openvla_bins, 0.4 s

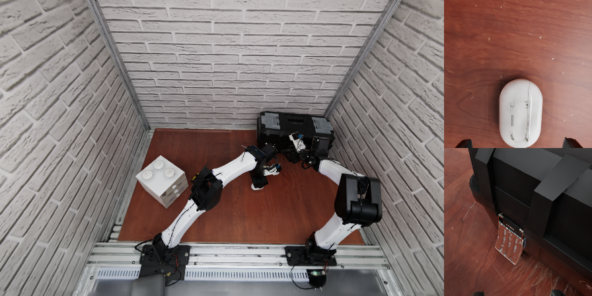R 346 10 948, -48 -24 84, 84 -41 37, 43. L 185 168 910, 21 58 79, 20 77 -61, 61. Camera 877, 2 -63 -78

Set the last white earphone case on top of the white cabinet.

128 128 128 128 128 128 127 131 136 139 128 129 130 175
